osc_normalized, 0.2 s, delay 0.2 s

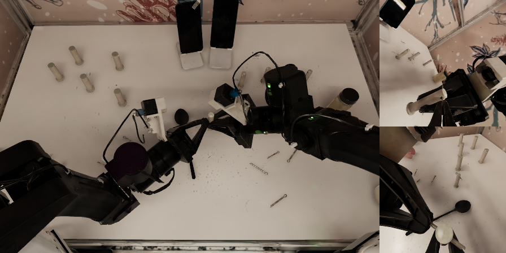R 296 -19 140, 21 84 -51, 97 -24 0, 13. L 279 6 170, 67 -74 1, -39 -34 85, 2. Camera 9 30 700, 44 1 -90, 1 -100 -1

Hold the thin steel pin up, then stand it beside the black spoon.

[-0.002, 0.010, 0.006, 0.011, -0.003, 0.007, 1.00, 0.002, -0.004, 0.001, 0.000, 0.000, 0.000, 1.00]
